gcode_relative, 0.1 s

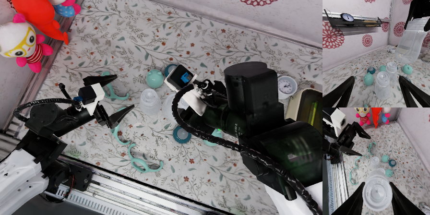R 287 -10 313, 23 61 -75, 95 -31 4, 52. L 283 158 224, 75 -66 -8, -66 -75 -5, 94. Camera 156 7 762, 22 6 -97, 31 -95 1

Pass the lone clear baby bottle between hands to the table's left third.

T1 G91 G1 X0.1 Y0.6 Z0.0 A0.1 B0.1 C0.3 S11.4
T2 G91 G1 X-6.2 Y-11.7 Z5.8 A0.2 B-0.3 C-3.7 S93.8
